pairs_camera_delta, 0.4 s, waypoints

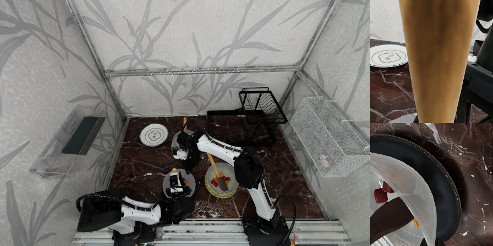R 18 260 857, -19 82 53, 60 -33 73, 6. L -33 252 780, -4 -70 71, 99 -14 -9, 17. Camera 904, -4 -66 -75

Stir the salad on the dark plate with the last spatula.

R: grip=-5 | L: position x=+17 y=+27 z=-18 rotation rx=+0.7 ry=+3.7 rz=+6.9 grip=-17
